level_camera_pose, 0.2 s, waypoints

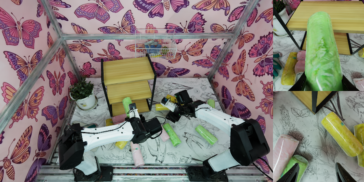R 206 764 449, -33 87 36, 60 -10 80, 65. L -32 677 379, -25 52 82, 96 3 28, 42. Camera 867, -1 77 64, 100 1 0
R552691362467587536560490580065 L492669345475552582596503528042

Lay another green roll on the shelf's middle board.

R552691362467587536560490579065 L481661359478548585597501524000
